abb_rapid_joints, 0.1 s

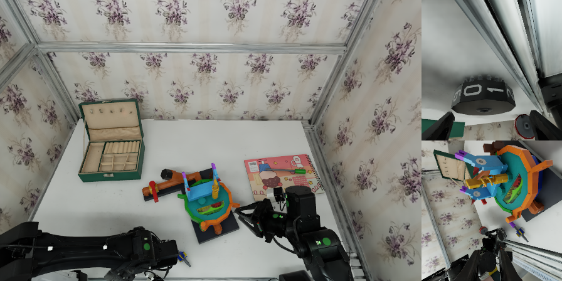R joints 10 38 39 -44 -40 66, 178 -160 204, 44 74 -52, -37 -38 -85, 22. L joints -73 85 46 -70 -18 46, 93 178 46, 21 39 -90, -85 52 3, 89. Camera -113 -62 867, 65 -1 -76, 0 -100 2
T_ROB_R: MoveAbsJ [9.6,38.5,39.2,-44.4,-40.0,66.2], vmax, fine, tool0;
T_ROB_R: g_MoveTo 21.7;
T_ROB_L: MoveAbsJ [-73.0,85.1,45.7,-69.6,-17.8,45.9], vmax, fine, tool0;
T_ROB_L: g_MoveTo 88.7;

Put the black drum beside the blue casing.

T_ROB_R: g_MoveTo 22.4;
T_ROB_L: MoveAbsJ [-72.1,85.8,44.3,-65.3,-18.2,47.2], vmax, fine, tool0;
T_ROB_L: g_MoveTo 89.0;
